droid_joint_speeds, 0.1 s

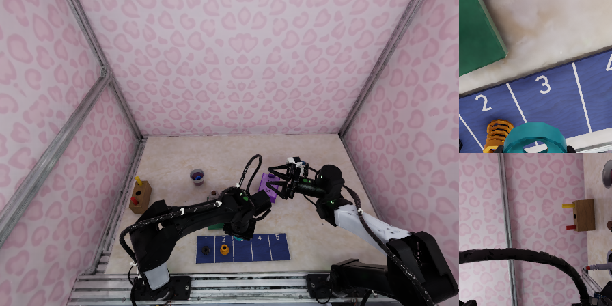R joints 15 74 33 38 -55 90, 293 -82 258, 34 94 -4, -7 -2 -100, 79. L joints -60 100 73 -62 0 -41, 158 30 90, 0 -1 -100, -31 -95 1, 41. Camera -115 61 884, 64 0 -77, -1 -100 -1

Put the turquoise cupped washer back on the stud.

[0.00, 0.00, 0.00, 0.00, 0.00, 0.00, 0.13, 0.43, -0.06, 0.65, -0.69, 0.02, 0.44, 0.61]
